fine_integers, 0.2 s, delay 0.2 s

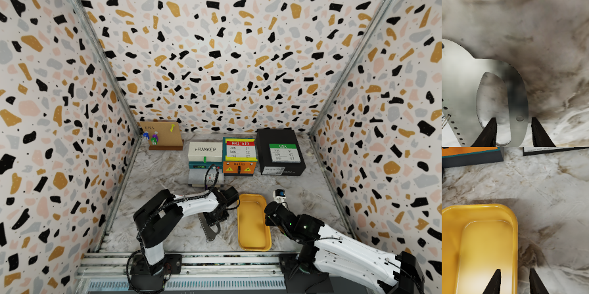R 187 -178 99, 61 10 -79, -3 -99 -15, 30. L 174 65 13, -2 1 -100, 41 -91 -2, 36. Camera -100 59 905, 63 -2 -78, -1 -100 2
18681,-17795,9906,-28510,1166,-9690,2989,17389,6516,1345,-30553,-6563,218,3611

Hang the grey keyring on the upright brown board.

18698,-17789,9941,-28504,1172,-9703,2978,17721,6202,807,-30657,-6586,51,1683
